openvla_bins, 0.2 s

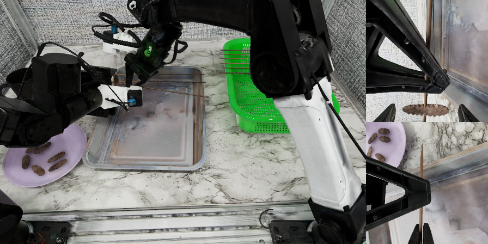R -133 -90 581, -57 64 52, 29 -44 85, 2. L -178 -97 583, 27 -43 86, -2 89 45, 67. Camera 500, -2 -66 -75

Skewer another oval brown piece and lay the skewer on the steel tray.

129 129 128 127 129 126 0 125 133 122 127 127 128 190
